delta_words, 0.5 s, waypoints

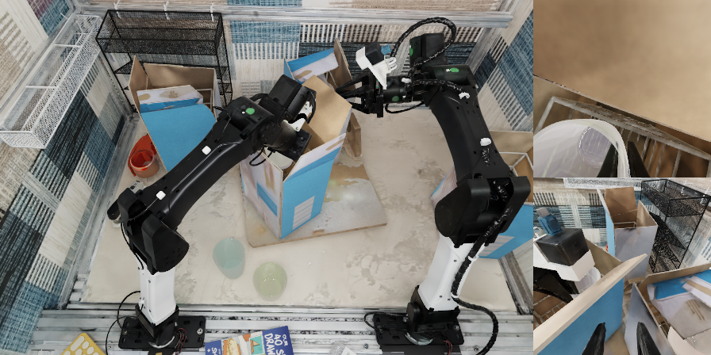R 160 506 569, -95 27 18, 18 -2 98, 26. L 54 592 500, 34 80 49, 82 0 -57, 9. Camera 861, -2 83 56, 100 2 0

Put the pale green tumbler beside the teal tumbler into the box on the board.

R right 0 tipaway 0 open 1 L right 1 down 2 tipaway 0 open 19
